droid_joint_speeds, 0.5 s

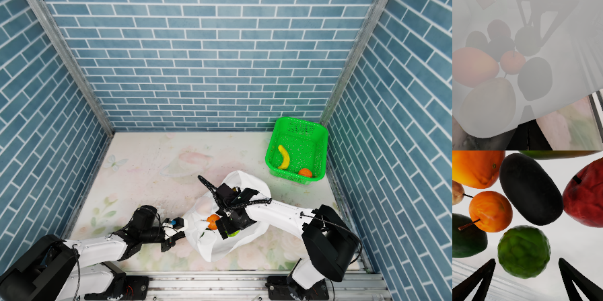R joints 48 90 56 -50 0 20, 192 -93 58, 7 10 -99, 47 -88 -5, 94. L joints -29 73 9 20 39 32, 170 88 38, 18 -83 -53, -98 -21 -2, 0. Camera -115 -55 880, 64 -1 -77, 0 -100 1

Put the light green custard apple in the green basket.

[0.00, 0.10, -0.08, 0.17, 0.01, 0.01, 0.00, 0.00, 0.01, 0.00, 0.01, 0.01, 0.00, 1.00]
